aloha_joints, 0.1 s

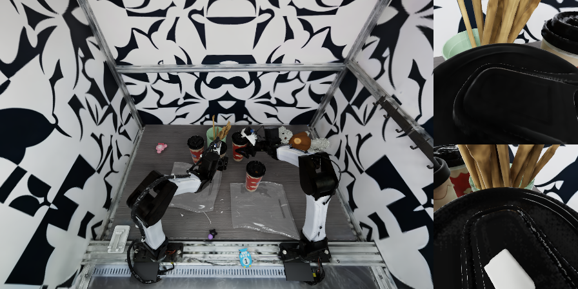R joints 13 120 79 5 -48 -28, 485 -62 125, 36 84 -40, 91 -40 -2, 77. L joints -36 102 50 28 -18 -8, 422 57 129, 88 -26 -39, -28 -96 -1, 78. Camera -127 59 895, 62 0 -78, 0 -100 0
[-0.632, 1.776, 0.880, 0.491, -0.321, -0.134, 0.88, 0.235, 2.096, 1.377, 0.079, -0.833, -0.481, 0.87]

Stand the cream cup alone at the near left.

[-0.635, 1.742, 0.896, 0.473, -0.325, -0.133, 0.86, 0.232, 2.060, 1.394, 0.060, -0.834, -0.482, 0.86]
